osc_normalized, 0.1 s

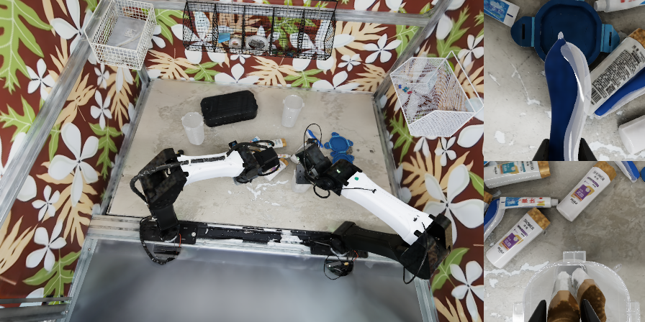R 221 -164 139, 50 6 -86, 8 -100 -2, 28. L 229 51 79, 39 8 -92, 46 -88 12, 22. Camera -178 43 944, 47 2 -88, 7 -100 2

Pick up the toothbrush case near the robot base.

[-0.005, -0.004, -0.002, 0.000, 0.000, 0.000, 0.16, 0.016, -0.048, 0.062, 0.084, -0.160, -0.161, 0.62]
